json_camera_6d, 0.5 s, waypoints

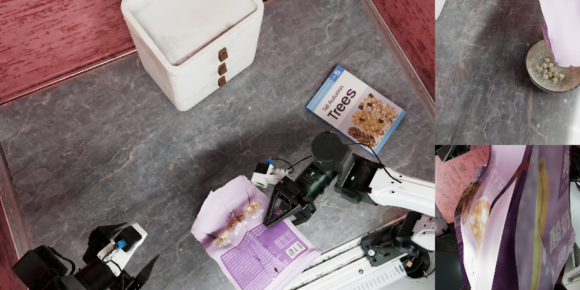R 114 162 789, -68 72 -11, 34 45 82, 55. L -160 198 774, 50 -35 79, 73 67 -17, 91. Camera 1018, 1 -25 -97
{"right": {"position": [0.114, 0.162, 0.789], "rotation": [-0.643, -0.528, 0.555, 0.344, 0.449, 0.825], "gripper": 0.055}, "left": {"position": [-0.160, 0.198, 0.774], "rotation": [0.468, -0.661, -0.587, 0.727, 0.665, -0.169], "gripper": 0.091}}

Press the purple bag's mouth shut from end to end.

{"right": {"position": [0.145, 0.093, 0.803], "rotation": [-0.492, -0.871, 0.008, 0.011, 0.003, 1.000], "gripper": 0.014}, "left": {"position": [-0.160, 0.198, 0.775], "rotation": [0.468, -0.661, -0.587, 0.727, 0.665, -0.169], "gripper": 0.092}}
